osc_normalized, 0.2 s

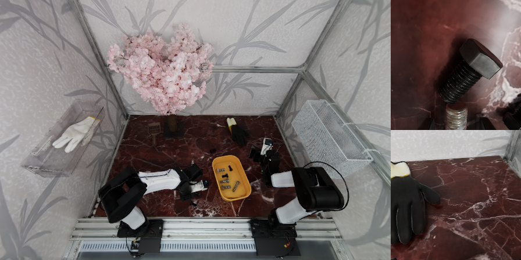R 385 -326 103, 93 -17 -34, -17 -99 2, 92. L 154 89 17, 1 -15 -99, -97 -23 2, 35. Camera -115 61 880, 63 -1 -77, 0 -100 1

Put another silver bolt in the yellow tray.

[0.000, 0.000, 0.000, 0.000, 0.000, 0.000, -1.00, -0.001, 0.002, -0.001, 0.000, 0.000, 0.000, 0.23]
